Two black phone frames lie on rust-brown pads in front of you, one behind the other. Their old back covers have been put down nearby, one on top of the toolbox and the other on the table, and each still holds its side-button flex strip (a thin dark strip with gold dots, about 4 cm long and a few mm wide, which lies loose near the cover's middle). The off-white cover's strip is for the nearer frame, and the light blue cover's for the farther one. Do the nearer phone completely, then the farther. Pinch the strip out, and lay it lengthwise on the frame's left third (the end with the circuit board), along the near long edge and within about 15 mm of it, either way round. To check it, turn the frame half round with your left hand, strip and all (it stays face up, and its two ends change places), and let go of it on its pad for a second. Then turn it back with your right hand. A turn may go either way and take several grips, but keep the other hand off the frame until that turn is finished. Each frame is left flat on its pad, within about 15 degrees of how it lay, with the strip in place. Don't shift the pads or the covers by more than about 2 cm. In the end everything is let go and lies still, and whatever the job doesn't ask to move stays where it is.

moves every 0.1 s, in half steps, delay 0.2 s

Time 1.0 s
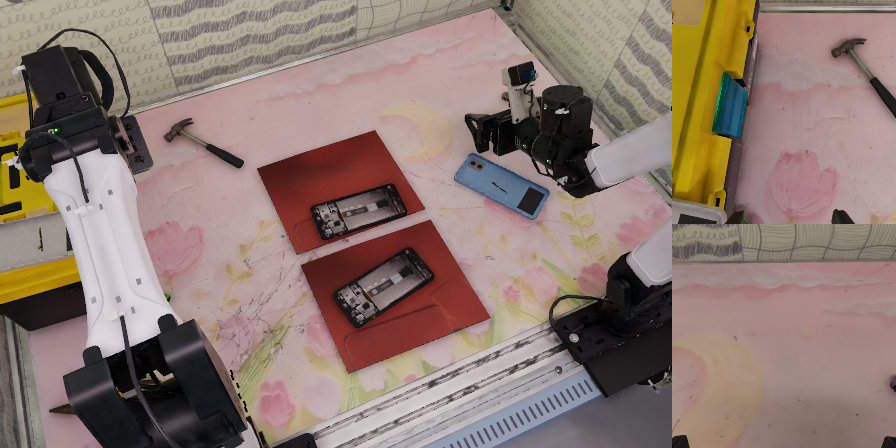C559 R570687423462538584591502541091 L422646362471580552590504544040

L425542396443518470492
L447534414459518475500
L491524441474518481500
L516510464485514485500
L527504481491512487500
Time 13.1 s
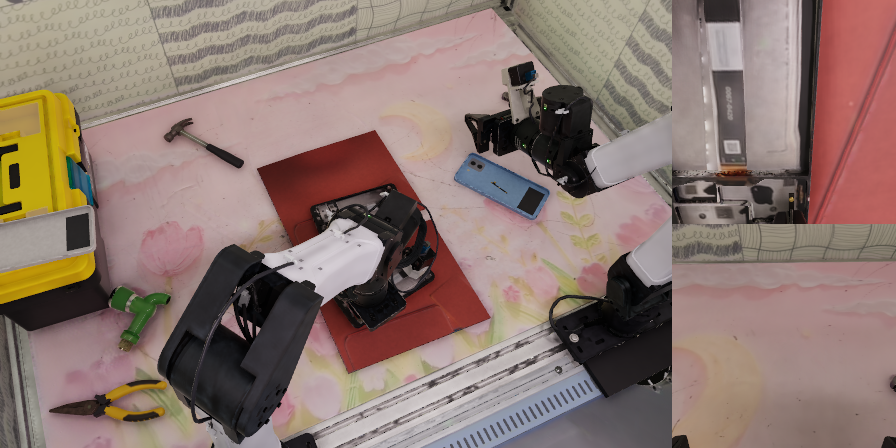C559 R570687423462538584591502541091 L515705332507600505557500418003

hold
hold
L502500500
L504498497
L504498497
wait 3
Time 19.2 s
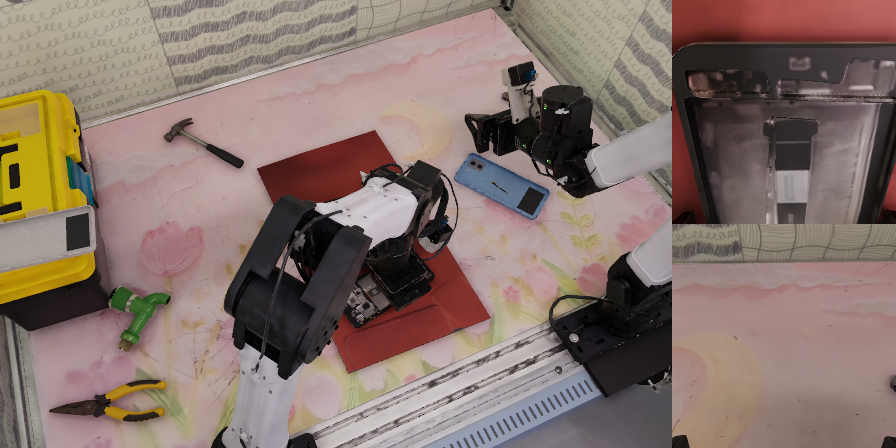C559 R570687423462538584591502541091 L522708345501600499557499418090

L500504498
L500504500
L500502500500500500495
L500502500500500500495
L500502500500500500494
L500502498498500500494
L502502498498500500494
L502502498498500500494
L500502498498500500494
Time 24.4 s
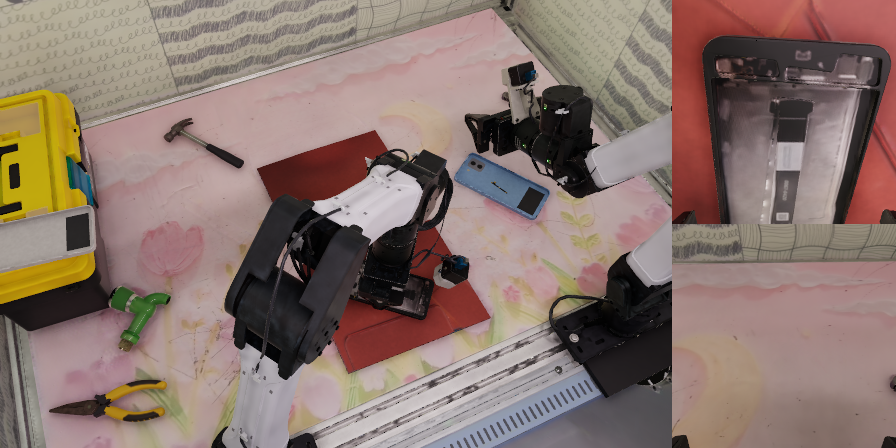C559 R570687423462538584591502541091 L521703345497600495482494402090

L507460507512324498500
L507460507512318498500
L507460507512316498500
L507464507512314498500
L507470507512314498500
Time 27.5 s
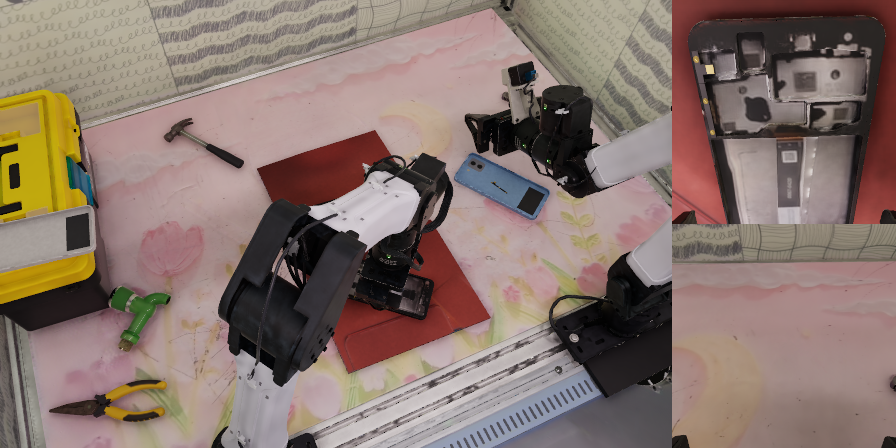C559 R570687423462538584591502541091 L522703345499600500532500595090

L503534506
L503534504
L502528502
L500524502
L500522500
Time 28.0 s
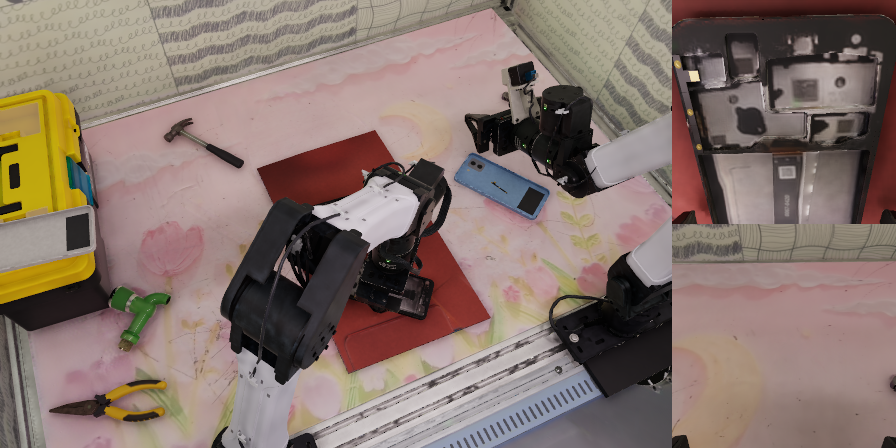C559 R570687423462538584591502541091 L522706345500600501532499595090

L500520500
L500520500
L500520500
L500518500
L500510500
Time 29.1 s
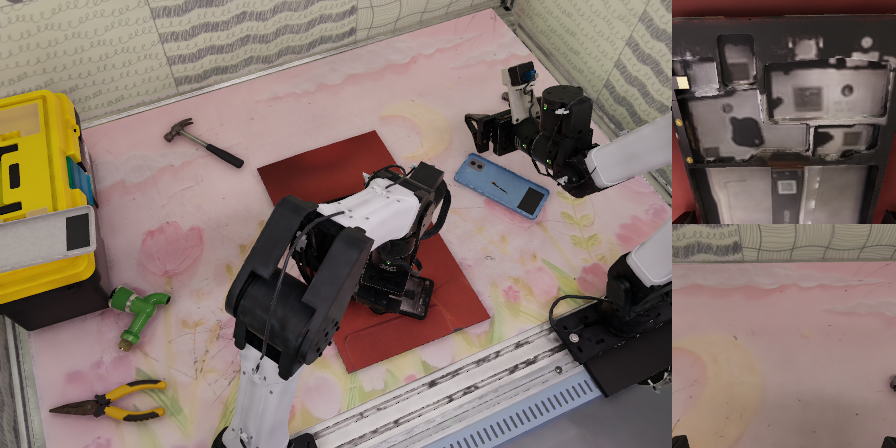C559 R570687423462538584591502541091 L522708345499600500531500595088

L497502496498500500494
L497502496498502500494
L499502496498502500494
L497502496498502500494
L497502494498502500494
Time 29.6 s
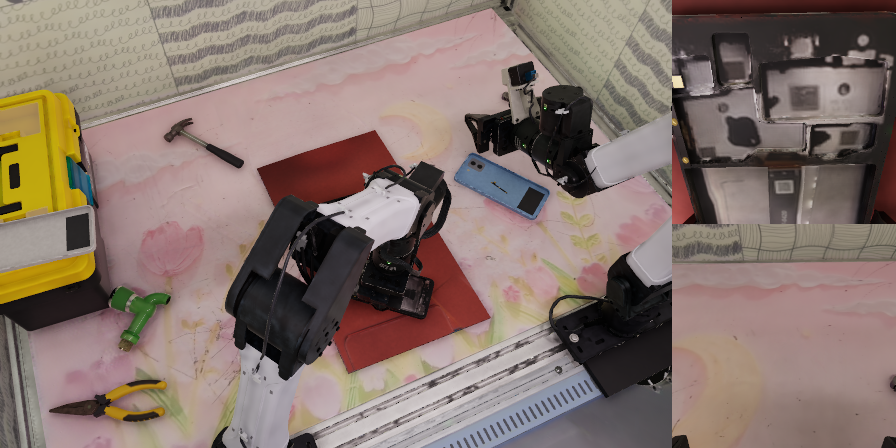C559 R570687423462538584591502541091 L522708345500600501531500595077

L497502494498502500494
L499502494498502500494
L499502494498502500495
L499502494498500500495
L497478496498500500507
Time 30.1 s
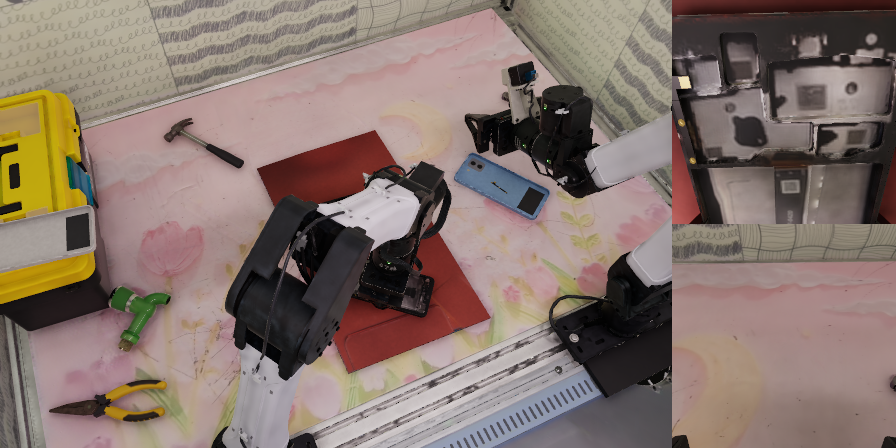C559 R570687423462538584591502541091 L522708345500600501531499595073

L497454496
L497444496
L502438500
L508444509505500495500
L510450512507500495500
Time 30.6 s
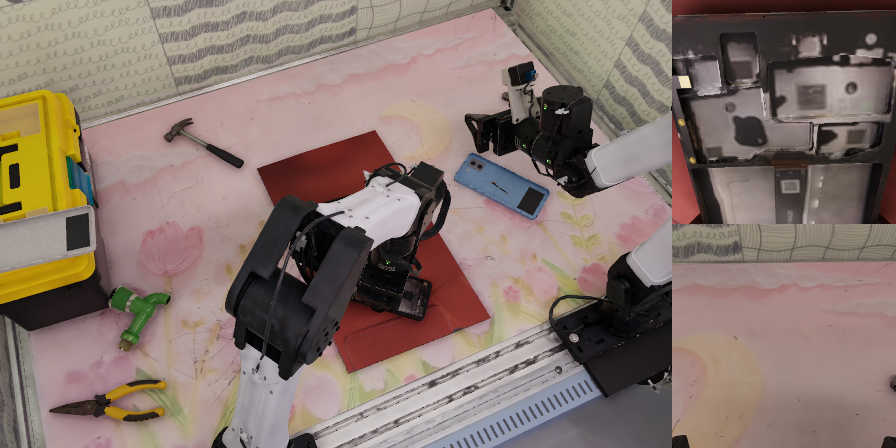C559 R570687423462538584591502541091 L521707343497600497531504595073

L511456514509522492500
L512456518510546490500
L512458520510582490500
L512458520510612488500
L512458520508632488500
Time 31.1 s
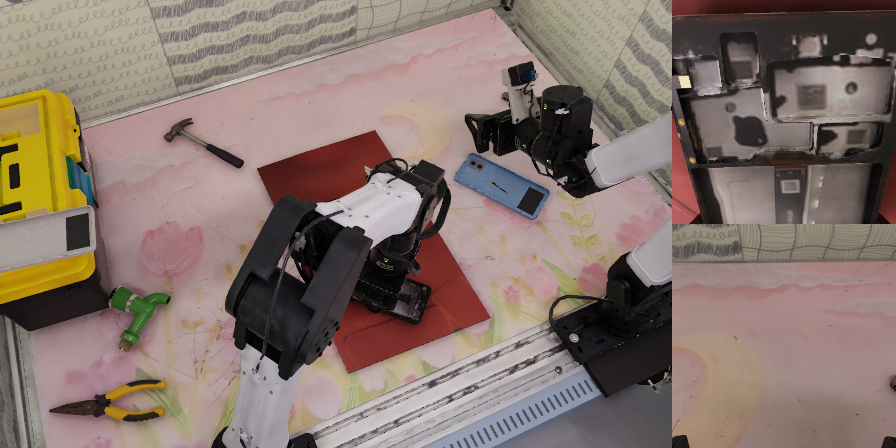C559 R570687423462538584591502541091 L520706342496600494539507592073

L510458520508642488500
L510458520508646488500
L510458522510650486500
L513458524510650486500
L513458524510652486500
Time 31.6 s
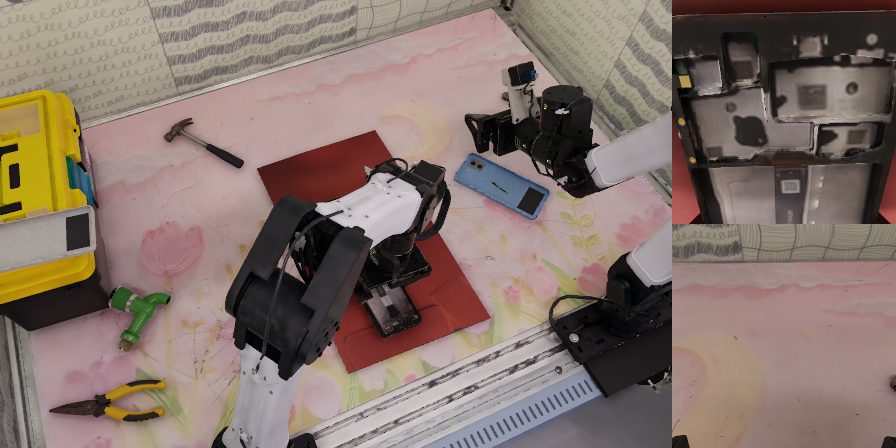C559 R570687423462538584591502541091 L520706342496600493594506532073

L511458524510652486500
L511458524510652486500
L511466526512632486500
L513474526512612486500
L513488526514574487500
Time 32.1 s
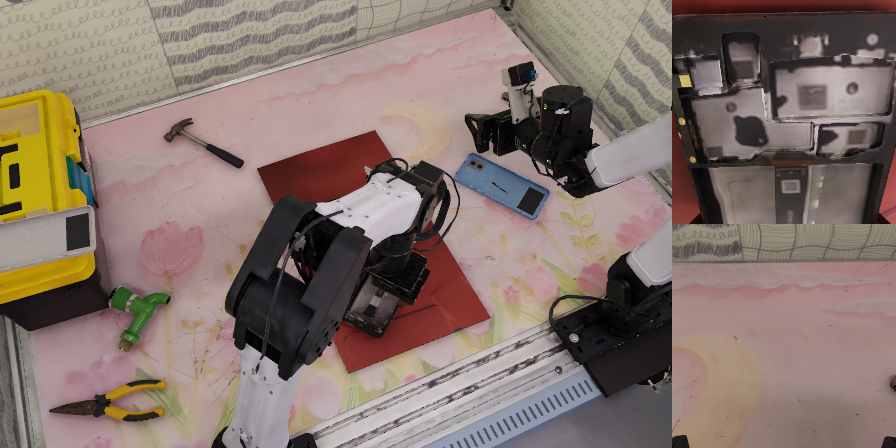C559 R570687423462538584591502541091 L520705341496600492584499445073

L513500526514544489500
L513502528514520489500
L517500525512512490500
L519498525512506488500
L521498525512504488500
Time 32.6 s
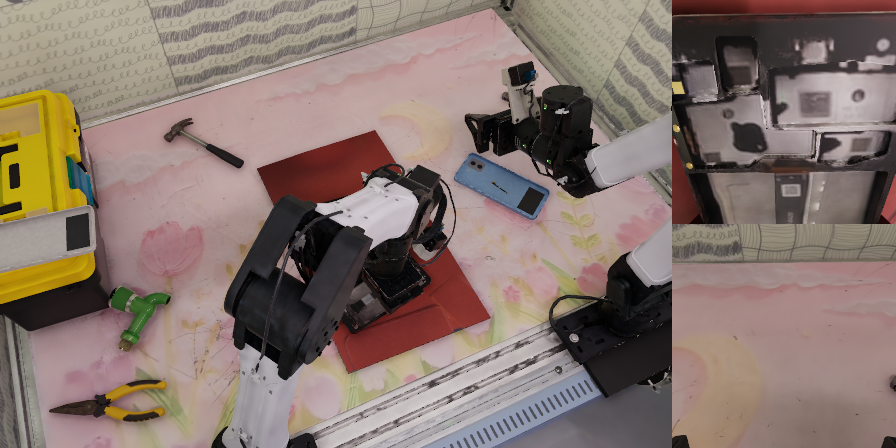C559 R570687423462538584591502541091 L518708342495600494557498418073

L521498525510502488500
L521498525510502488500
L521498525510502488518
L523498524510502488518
L519498527510500490511
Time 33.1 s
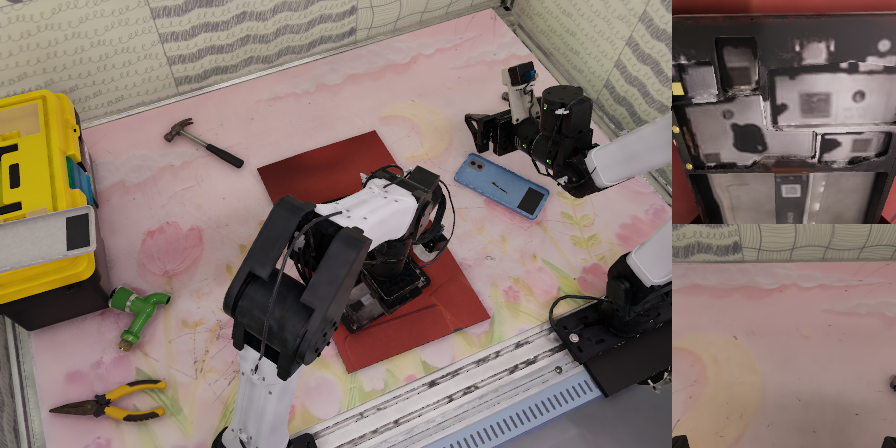C559 R570687423462538584591502541091 L518708341495600494555498417076

L515500534513498491500
L515500534515498491500
L515500534515498491500
L515472534515498491500
L515446534515498491500
R485498474497494482500 L515428536515498491500
R468496449493486463500 L515412536515498491500
R444494409485470434500 L460406526515482493500
R433494384481460412500 L403406512513468493500
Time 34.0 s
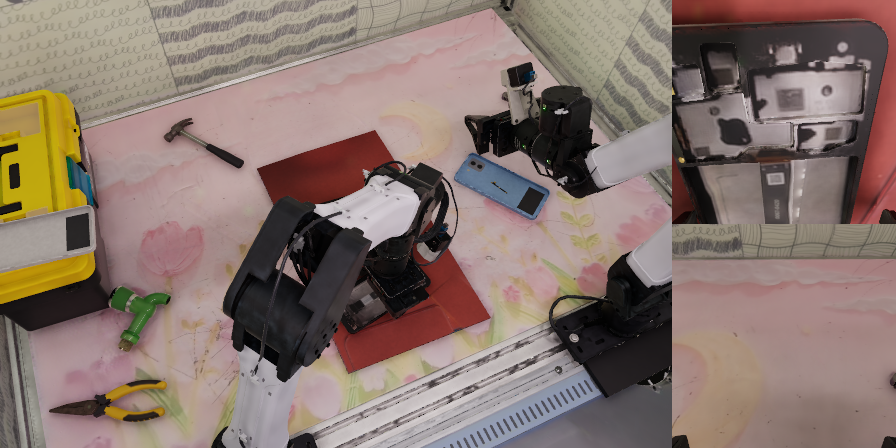C559 R569687421462540583591499542091 L520705341497600493554496416089

R434508368474450397500 L356414503511454496500
R448530355468448386500 L339428498509450496500
R463548350463442383500 L342452495510452498500
R473550346464436385500 L346466495508456499500
R477552348461428391500 L346476495510458498500
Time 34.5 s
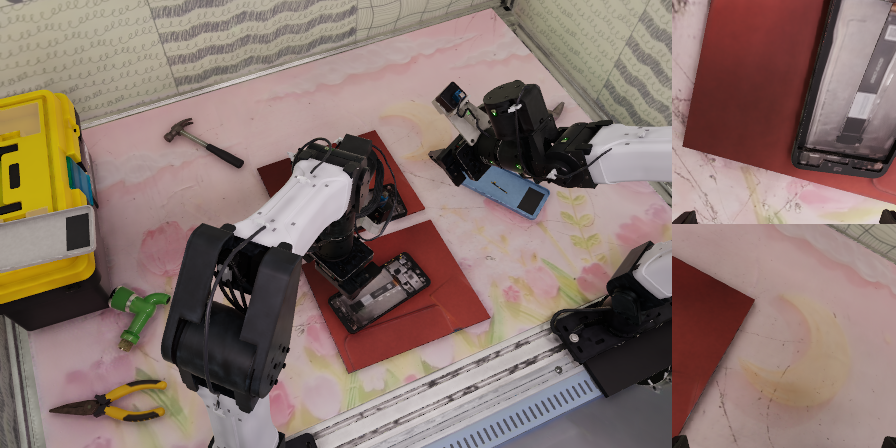C559 R547680399459563566563467571091 L497693342499600495573497432089

R477548346460420398500 L345478499512460500500
R475552348460416410500 L343482501513464502500
R470556345456414421500 L342484504515466501500
R473572348455414433500 L365486507515476501500
R470578351452416442500 L387490514513484504500
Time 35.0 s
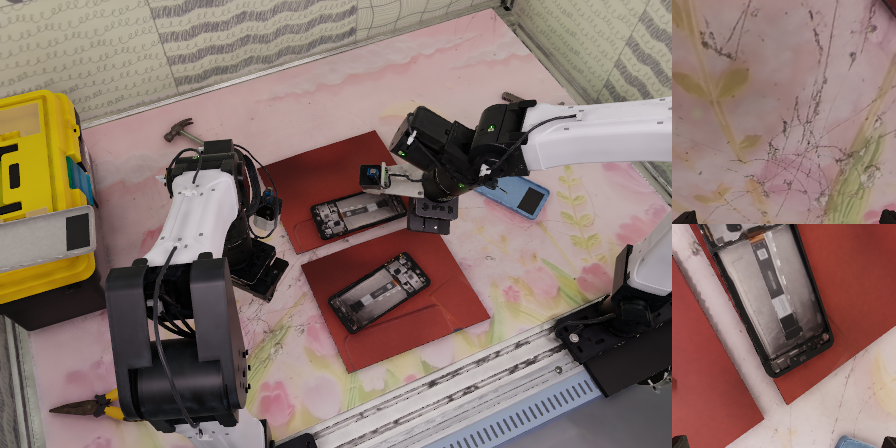C559 R532684374475589537506463593091 L466692337501600493591496458089

R478572374459430455500 L435490523513496504500
R484560395463440464500 L468486533513502506500
R501534433475462476500 L484480534515502505500
R513516461483478483500 L486478533515500505500
R520504478489488486500 L486478533515500505500
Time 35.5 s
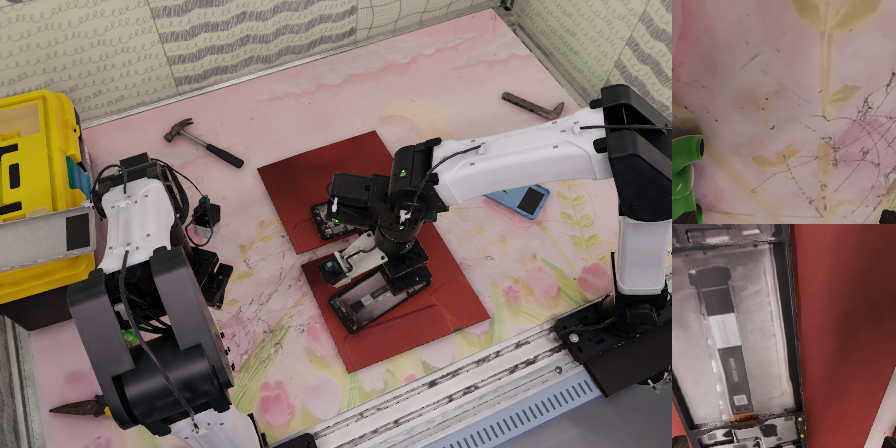C559 R521698348494600506451492587091 L447694333503600492596495471089

R519502484491492487500 L488478535515500505500
R518504486494494489500 L490482531513500506500
R520506488494496489500 L493488518509498502500
R519506490496496489500 L497494507
R513506493497498493500 L498496502
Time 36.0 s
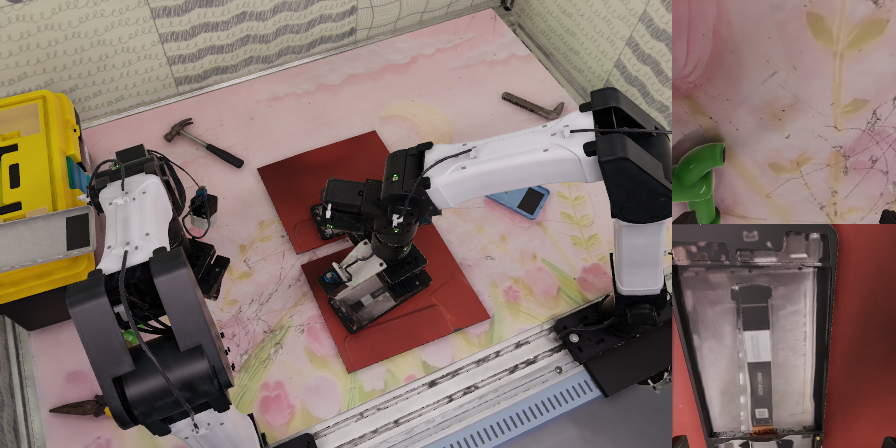C559 R520699346495600502446496584091 L446692337501600497595498470089

R507504495 L500496502
R504500497 L502496502
L502496502
L500496502
hold
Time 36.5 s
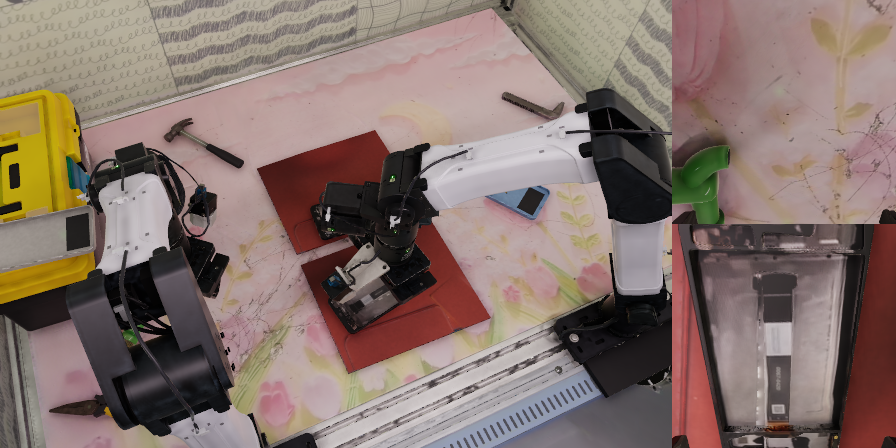C559 R523699345500600499444500583091 L445692338501600498595499470089

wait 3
R493504493
R486510488
R481518485
R477526486
R480528494
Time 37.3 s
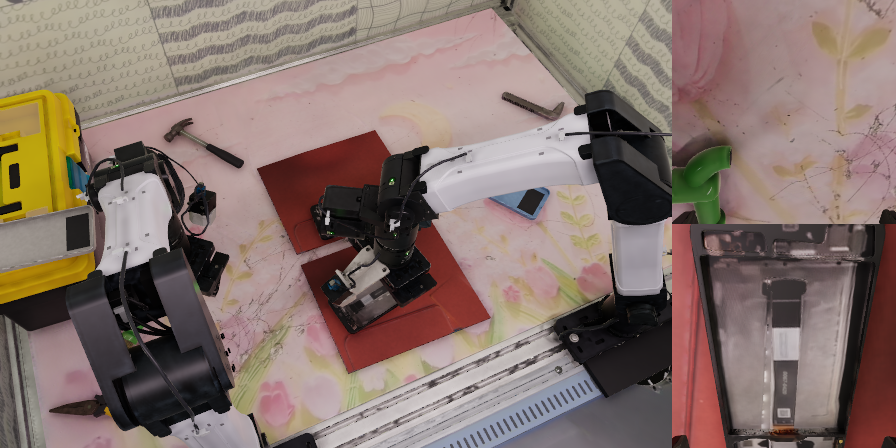C559 R522700343500600499443501582091 L445691338501600499596499471089

R484528499
R486526503503506504500
R491528504
R496528503
R502528502
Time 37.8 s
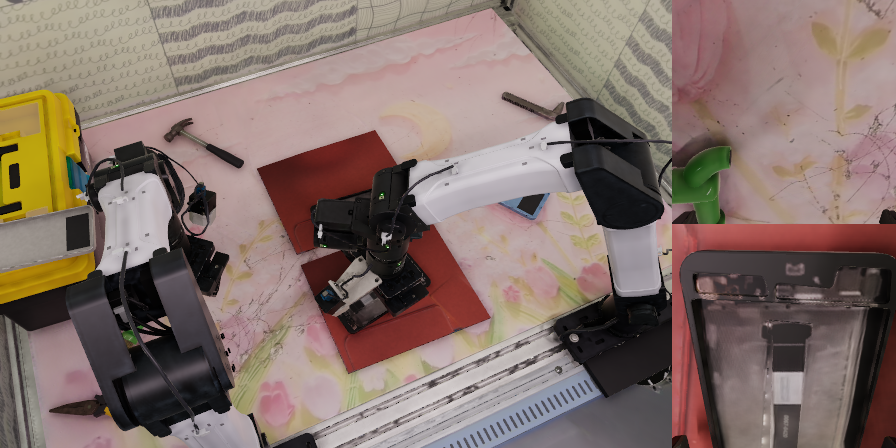C559 R520704342500600500443500582091 L445691338501600499596499471089

R505522503
R505518503
R505516503
R507514503
R507514503
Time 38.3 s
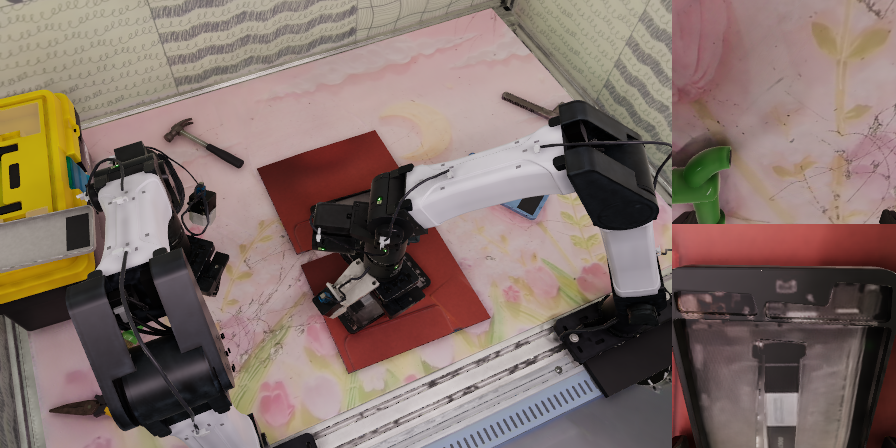C559 R519706342499600500443500582091 L445691338501600499596499471089

R509514502
R507512503
R505508503
R505508503
R502504502502500498495
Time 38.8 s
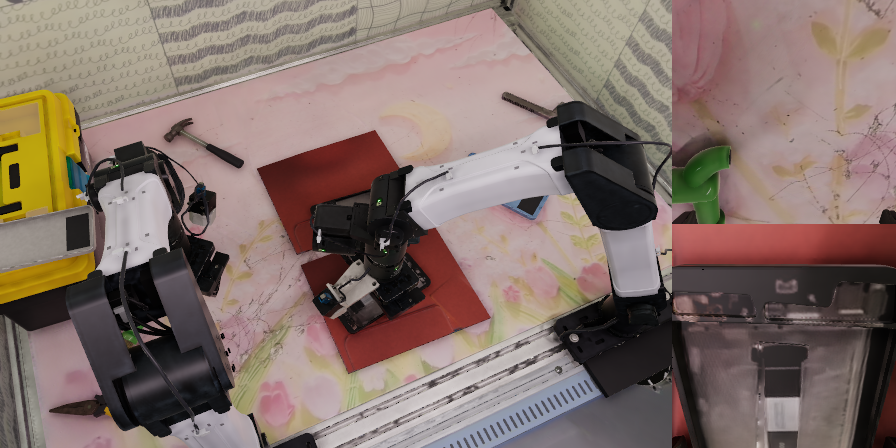C559 R519707342499600500444500583091 L445691338501600499596499471089

R500502500502500498495
R500502500502500498494
R498502502502500498494
R496502503502500500494
R496502503502500500494
R496502503500500500494
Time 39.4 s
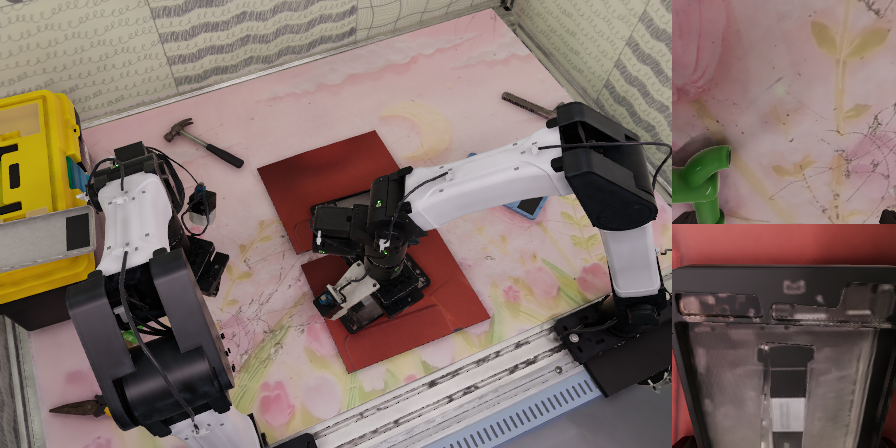C559 R519707341500600500444500583082 L445691338501600499596499471089

R496502503500500500494
R496502503500500500494
R496502503500500500494
R498502502500500500494
R498502502500500500495
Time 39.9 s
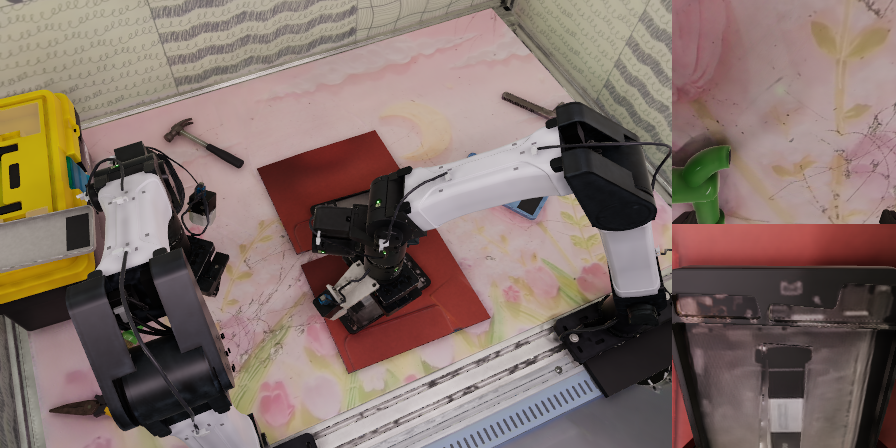C559 R519707341500600500444500583073 L445691338501600499596499471089

R498502502500500500495
R498478502500500500507
R498454502
R498446502
R500442502
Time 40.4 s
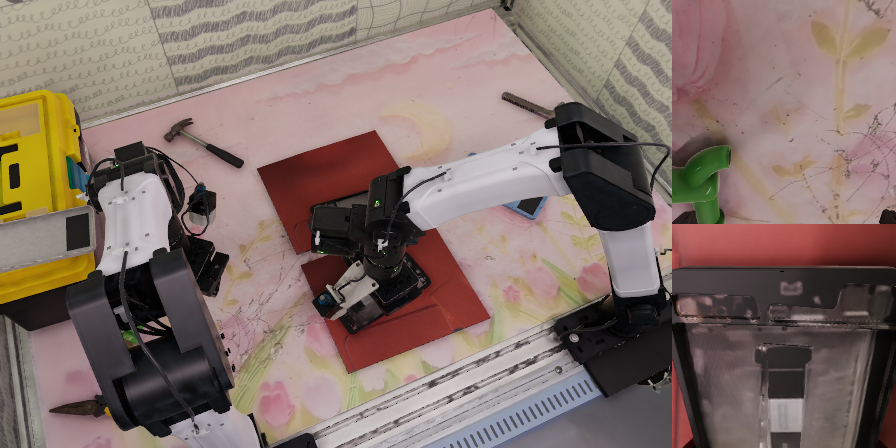C559 R519707341501600500444501583073 L445691338501600499596499471089

R504454501
R506462501
R507464505501482504500
R507466507501464504500
R512466512501434506500
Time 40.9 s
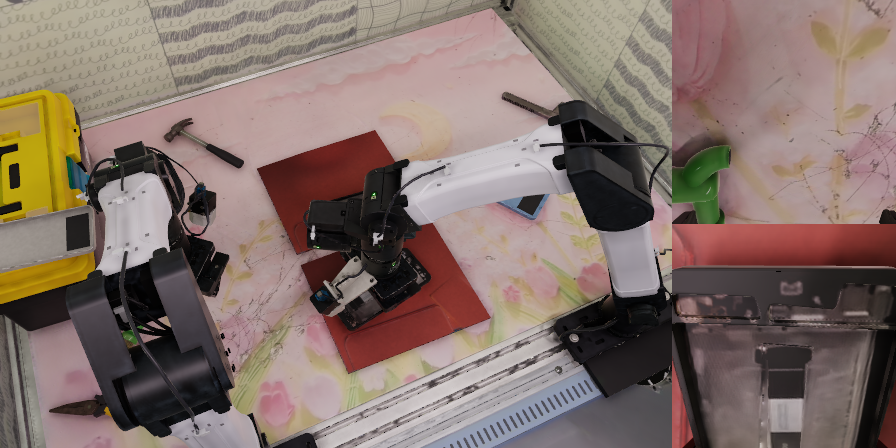C559 R519703341502600499443502582073 L445691338501600499596499471089

R519466513499412506500
R519474513499410504500
R514478510499418506500
R505488505500442510500
R503498504500464510500
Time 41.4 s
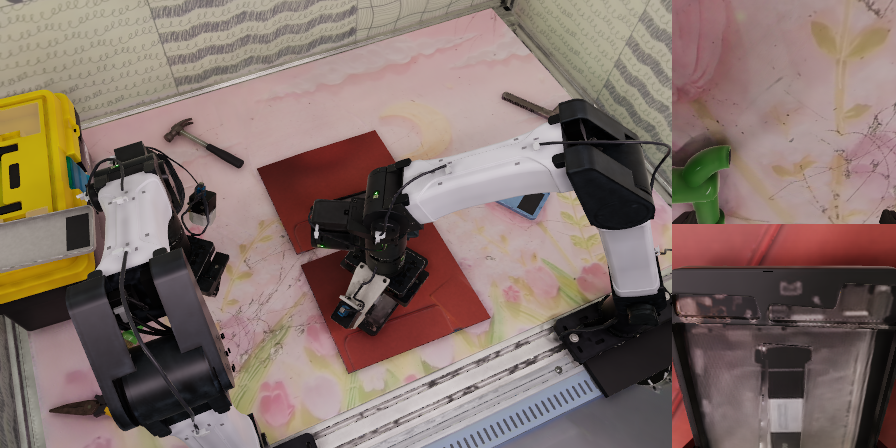C559 R521704343505600499417504555073 L445691338501600499596499471089

R500496502500480510500
R498496502500488508500
R498498500500492508500
R500500500499494506500
R500500500499494506500
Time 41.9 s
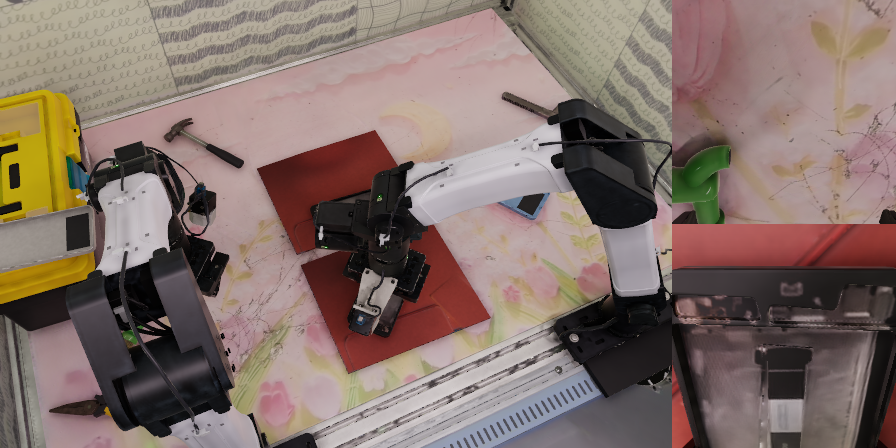C559 R522707344504600500408504539073 L445691338501600499596499471089

R500498500499496504500
R500498500499496504518
R500498500499496504518
R496500501499496506512
R487502505502496510500
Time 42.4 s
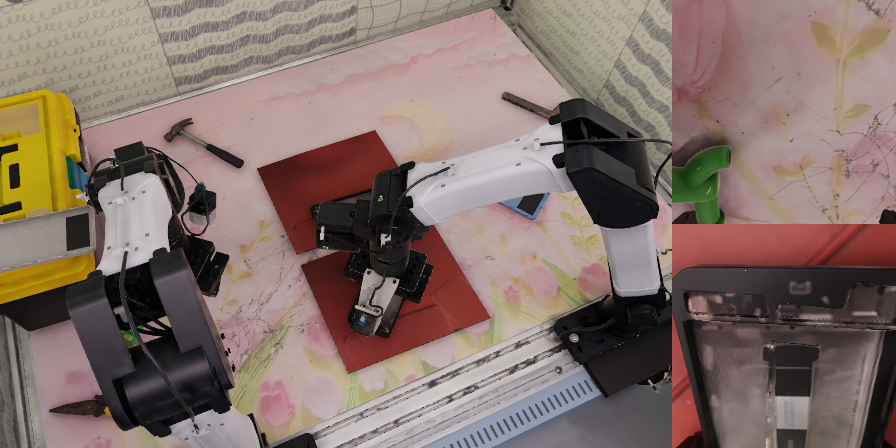C559 R524706343505600499408505539084 L445691338501600499596499471089

R485502505502496512500
R485502505502496512500
R489474504502496512500
R491444504502496512500
R491432504502498510500
R489422504502498512500
R493426503502526510500
R502440502501554508500
R506452501501600506500
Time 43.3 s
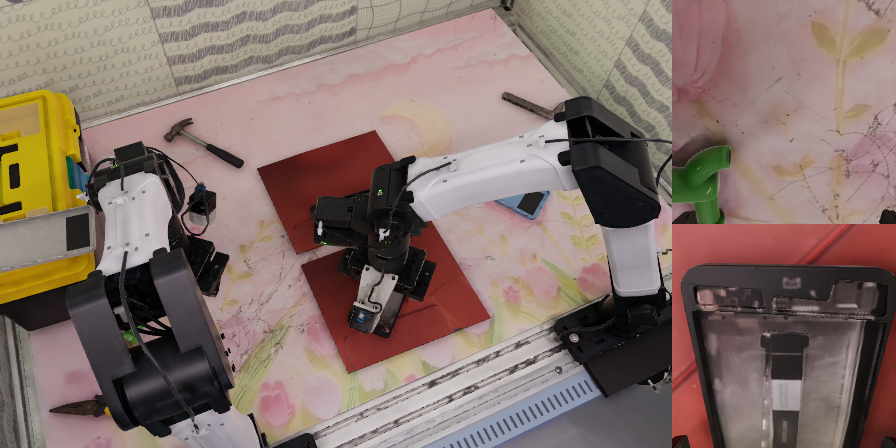C559 R522703343504600499408504539090 L445691338501600499596499471089

R506458501503636506500
R504458501503662506500
R502458502503676507500
R500458502503682507500
R498458502504684509500
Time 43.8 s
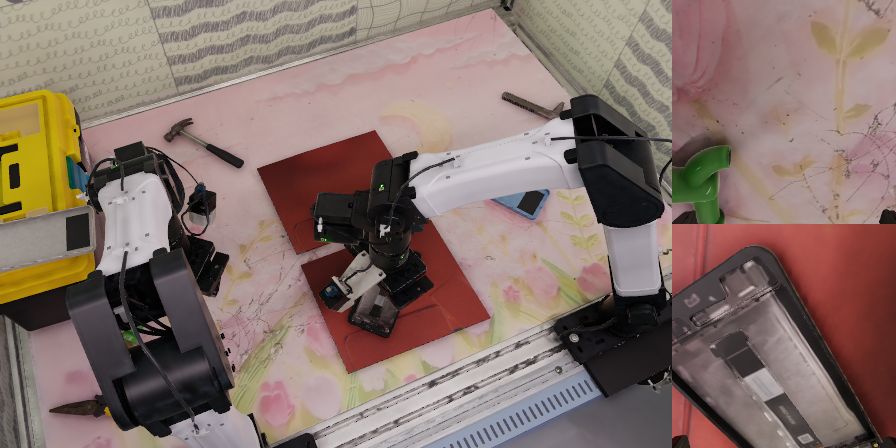C559 R522701343504600500450502587090 L445691338501600499596499471089

R498464502504686509500
R498468500504688509500
R498474500504688509500
R498478500504688509500
R500484500504688509500
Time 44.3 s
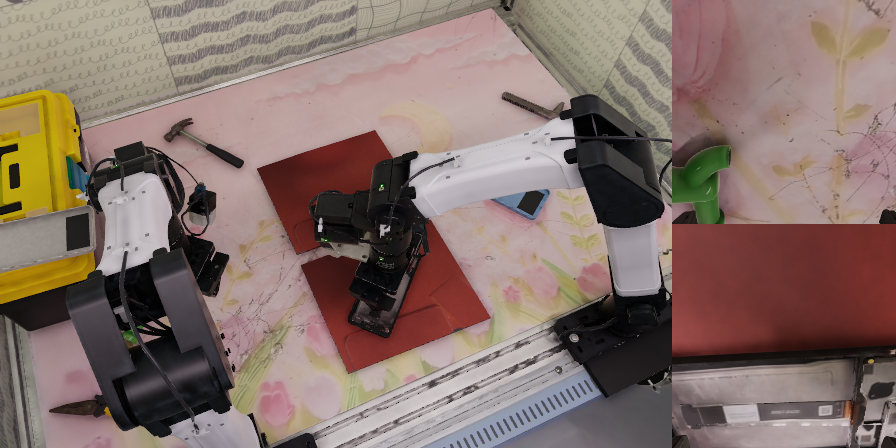C559 R522701343504600501544497590090 L445691338501600499596499471089

R500488500503688507500
R500486502503666507500
R500486502503642507500
R502484502501596506500
R504482501501558506500
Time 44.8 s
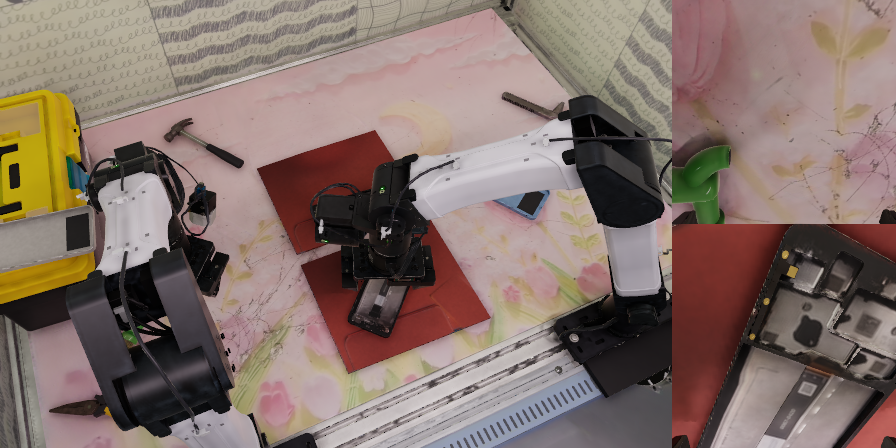C559 R520703344503600501600497494090 L445691338501600499596499471089

R504480501501530506500
R506480501501516504500
R506480501501510504500
R507478503501506504500
R506480501
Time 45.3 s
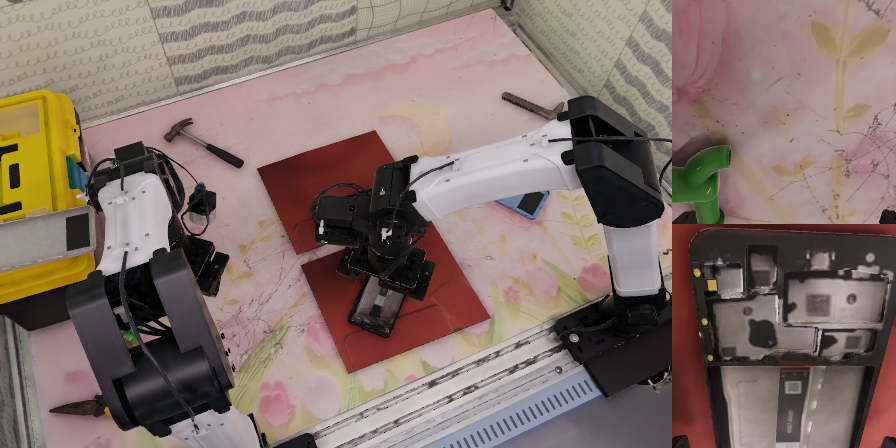C559 R520703344503600501593498464090 L445691338501600499596499471089

R504480501
R502486502
R502494502
R504502501
R504502501
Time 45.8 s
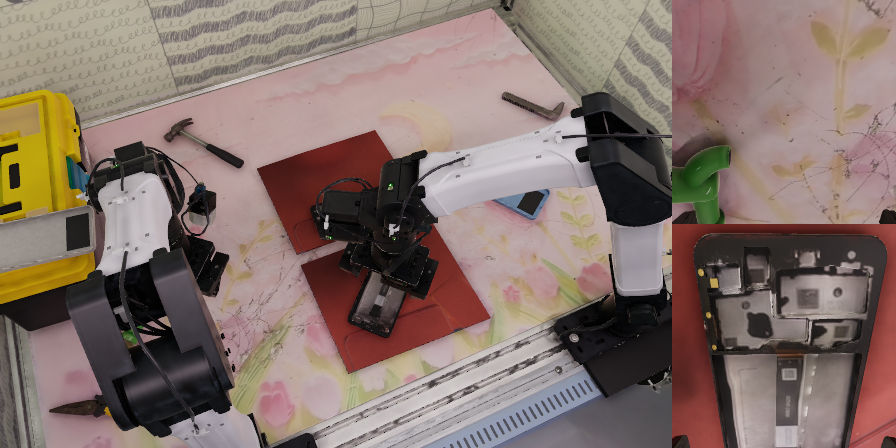C559 R520701344500600501592500461090 L445691338501600499596499471089

R504502499
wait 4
R498514500
R498524500500502498500
R496532501
R494538501
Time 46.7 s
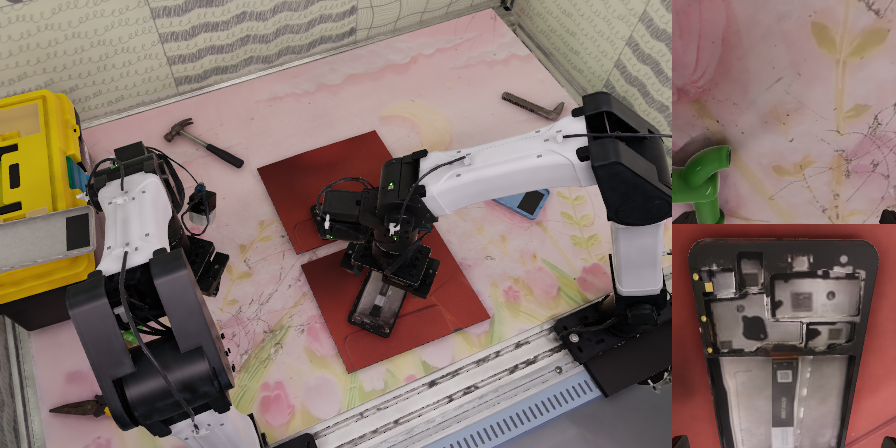C559 R521701344501600501592499461090 L445691338501600499596499471089

R492540501
R494542501
R494538501
R494534501
R494528501
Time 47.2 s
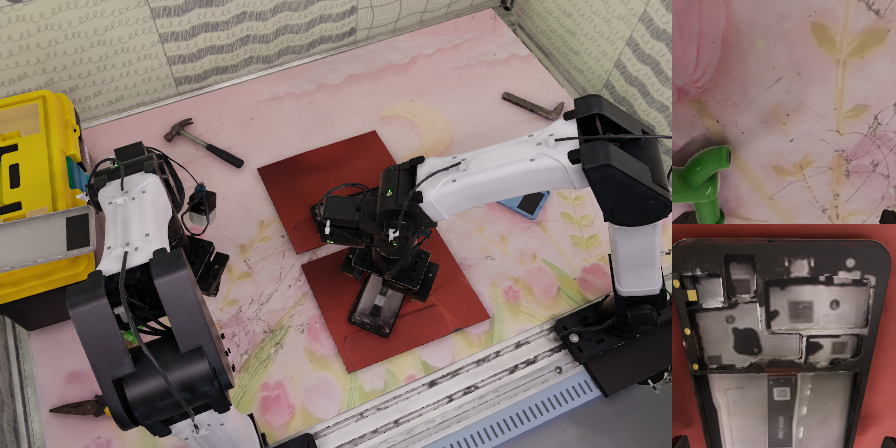C559 R521704344501600501592499461090 L445691338501600499596499471089

R494524501
R494520501
R496520501
R496520501
R496520501
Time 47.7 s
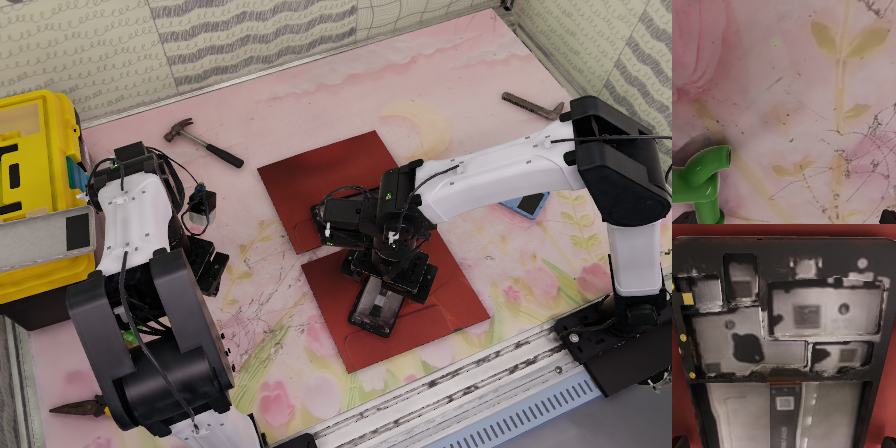C559 R521705344501600501592500461090 L445691338501600499596499471089

R498518500
R496508501
R496508501
R498506500
R500502500500500500500
R500504500500500500495
R500504500500500500495
R502504500500500500494
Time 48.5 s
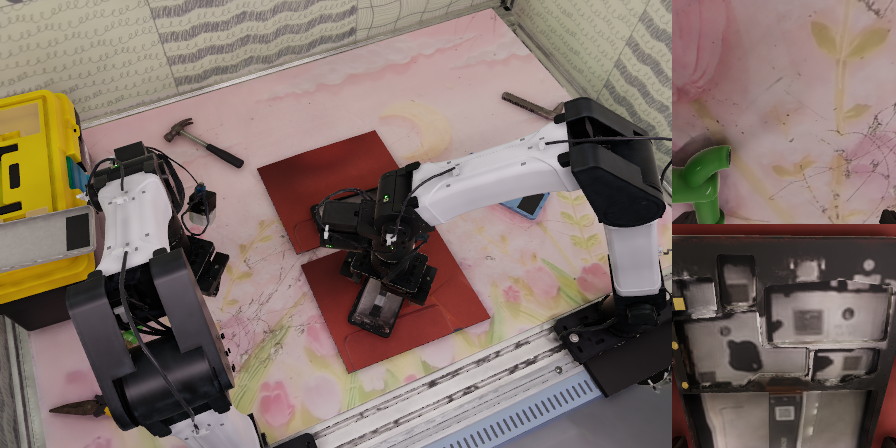C559 R521707344502600501592499461090 L445691338501600499596499471089

R502502500500500500494
R504502499500500500494
R506502499500498498494
R506502499500498498494
R506502499500498498494
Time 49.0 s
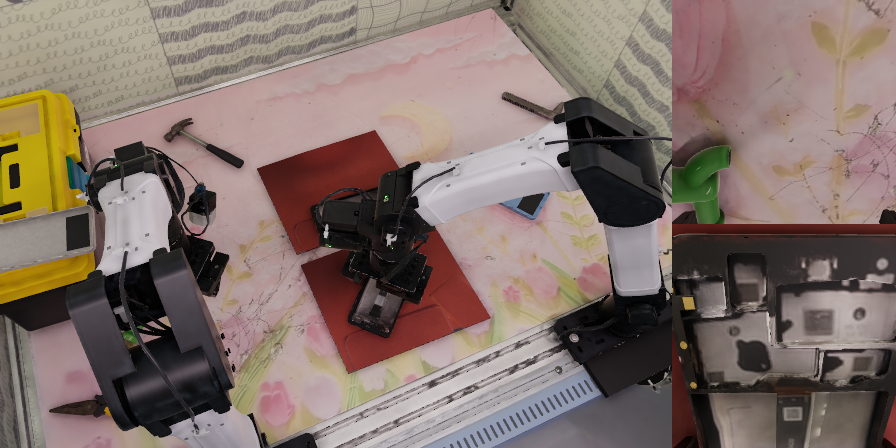C559 R520707344500600501592500461080 L445691338501600499596499471089

R506502499500500498494
R506502499500500498494
R506502499500500498494
R506502499500498498495
R506502499500498498495
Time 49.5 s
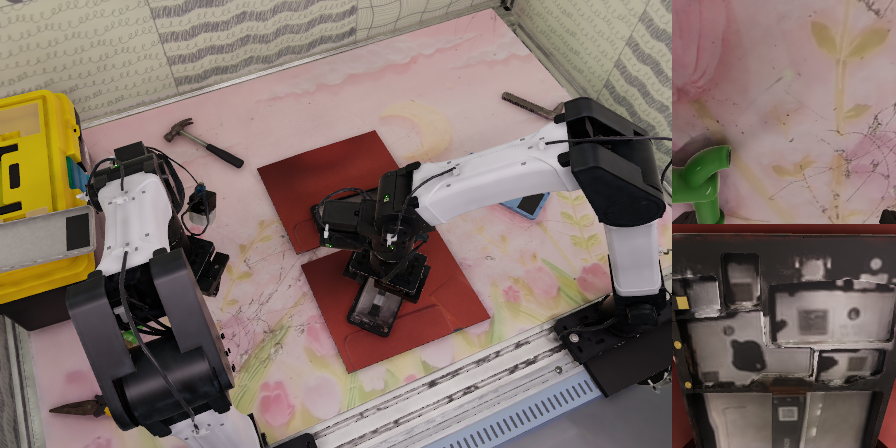C559 R520707344500600501592500461073 L445691338501600499596499471089

R506478499500500498507
R506454499
R506446499
R502438500
R488442500
R480448502502500510500
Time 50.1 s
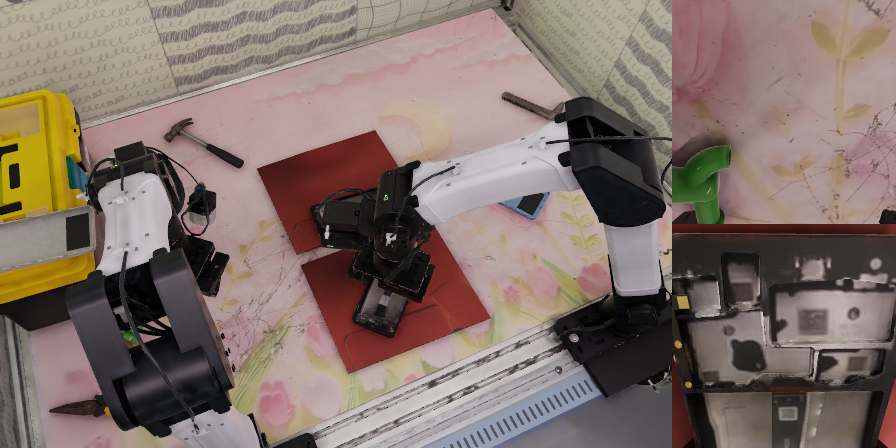C559 R523706344505600500592495461073 L445691338501600499596499471089

R480454504502476512500
R480456504500454512500
R479456506500416512500
R477456506499386515500
R477456506499366515500
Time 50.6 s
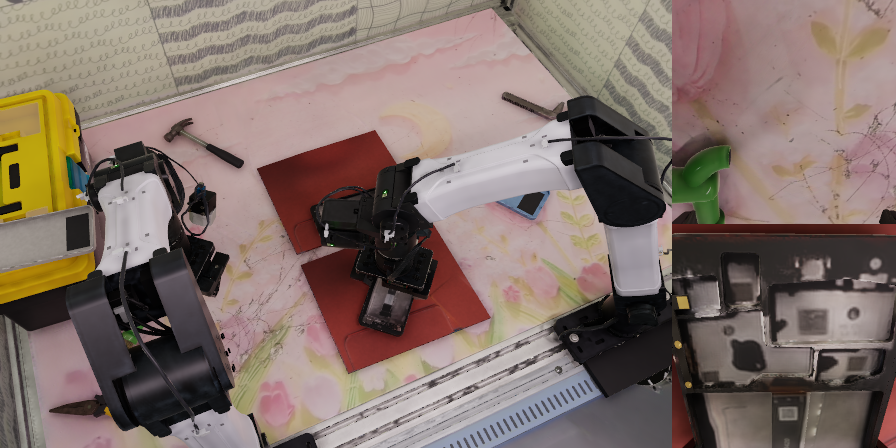C559 R524705344508600500596493472073 L445691338501600499596499471089

R475456509497356515500
R476456511497350515500
R476456511497348515500
R476456511497346515500
R473456509497346515500
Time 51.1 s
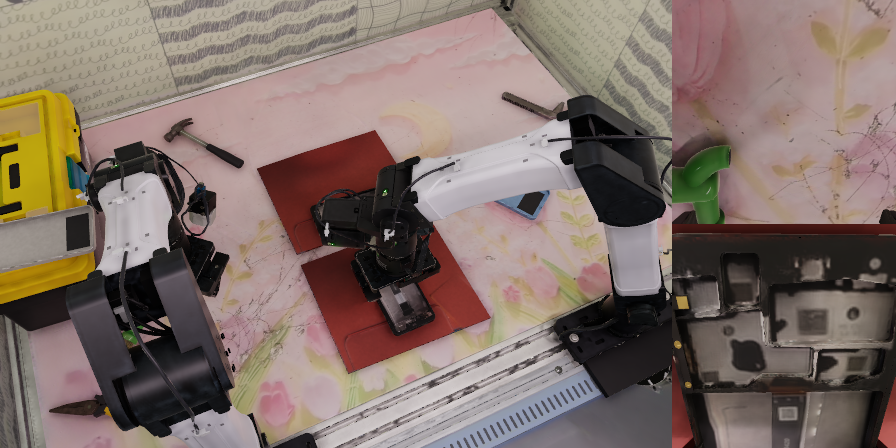C559 R525705343508600500588494548073 L445691338501600499596499471089

R473456509497346517500
R473456509497346517500
R471456510497344517500
R471456510497344517500
R471464510497364517500
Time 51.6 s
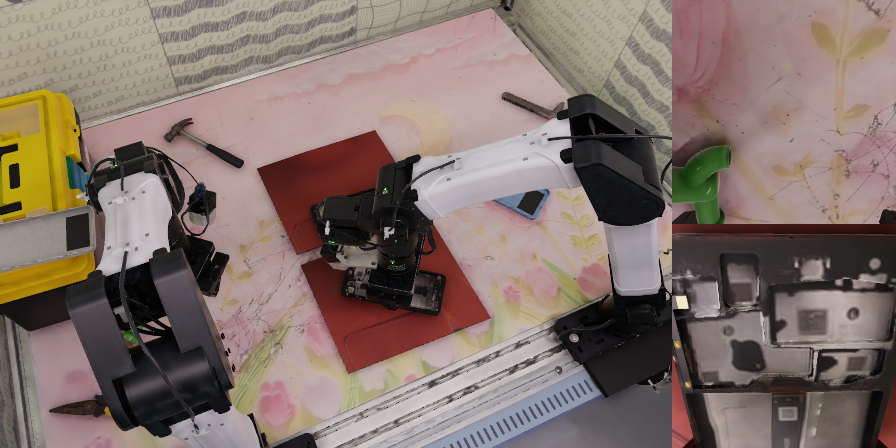C559 R526705343508600499516500599073 L445691338501600499596499471089

R471472508497384517500
R471486508499422516500
R472498505501452516500
R474504505501474516500
R476504504501486514500
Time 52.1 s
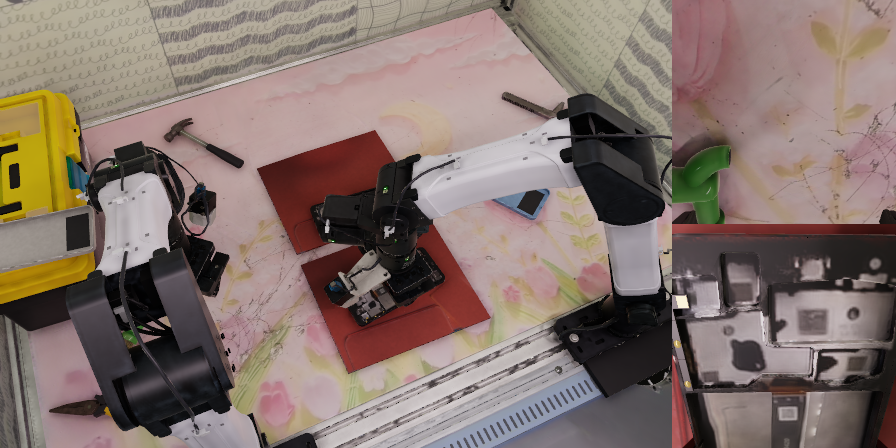C559 R526705344507600499449504586073 L445691338501600499596499471089

R478500500500490512500
R478500500500494510500
R479498498500494510500
R480498500500496510500
R480498500500496510518
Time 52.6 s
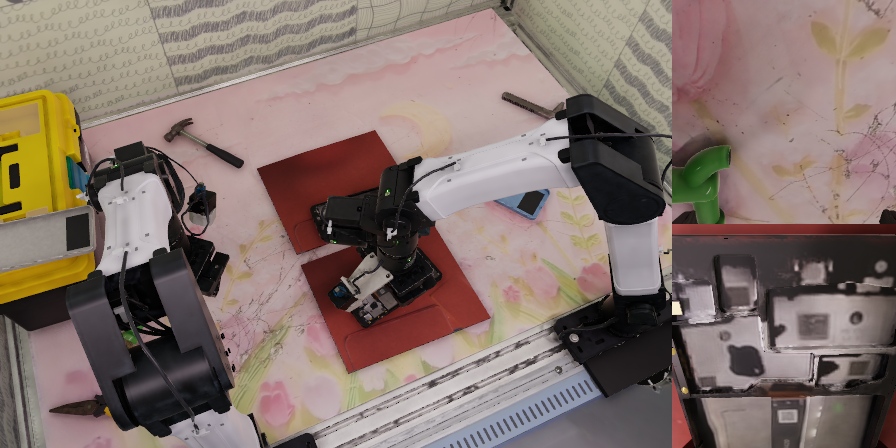C559 R526707345505600500444503583073 L445691338501600499596499471089

R480498500500496510518
R476500501500496510512
R471502508503496514500
R471502508503496514500
R471502508503496514500
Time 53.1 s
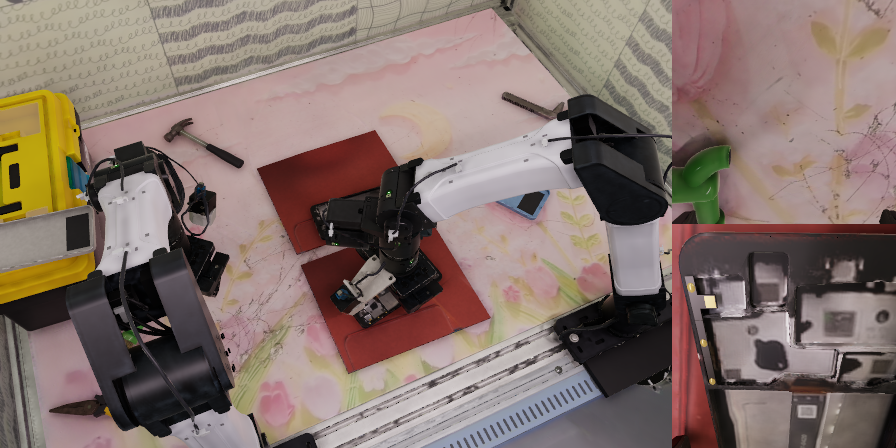C559 R527706344507600498443505582090 L445691338501600499596499471089

R469474508503498514500
R469446508502498512500
R469428508502498512500
R469414506501498514500
R516424540502528512495
R563434575502560510495
R598442606502586510494
R605452614504598509494
